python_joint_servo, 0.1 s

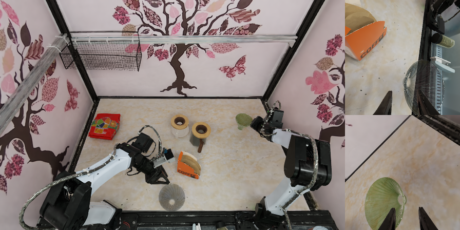R joints -14 100 55 3 -7 29, 451 -397 102, 75 -6 -66, -44 -79 -43, 32. L joints -29 75 43 -45 46 34, 148 87 115, -20 -70 -69, -87 -20 45, 33. Camera -152 57 885, 65 0 -76, 0 -100 0
right.servo_j([-0.241, 1.741, 0.964, 0.047, -0.122, 0.500])
right.gripper.move(0.032)
left.servo_j([-0.506, 1.309, 0.748, -0.783, 0.796, 0.588])
left.gripper.move(0.033)

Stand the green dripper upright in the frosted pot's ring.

left.servo_j([-0.505, 1.309, 0.749, -0.793, 0.796, 0.594])
left.gripper.move(0.032)
